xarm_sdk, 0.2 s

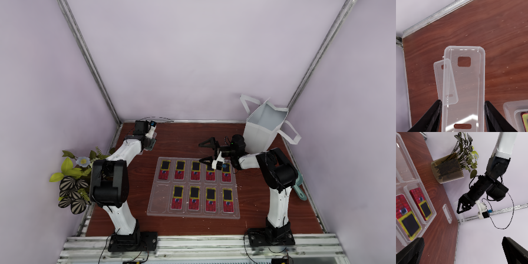R 348 -1 176, -7 100 -2, 30 4 95, 94. L 470 298 122, 62 8 -78, -27 -91 -30, 52. Camera -127 56 903, 65 -5 -76, -4 -100 3
right.set_servo_cartesian([348.4, -1.4, 176.4, 91.0, -17.8, -176.1])
right.set_gripper_position(848)
left.set_servo_cartesian([470.0, 297.8, 122.5, -158.9, -32.8, -28.6])
left.set_gripper_position(468)

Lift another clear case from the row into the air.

right.set_servo_cartesian([344.9, 3.4, 166.1, 91.4, -32.8, -175.8])
right.set_gripper_position(846)
left.set_servo_cartesian([433.6, 265.3, 138.8, -163.6, -32.2, -41.1])
left.set_gripper_position(448)
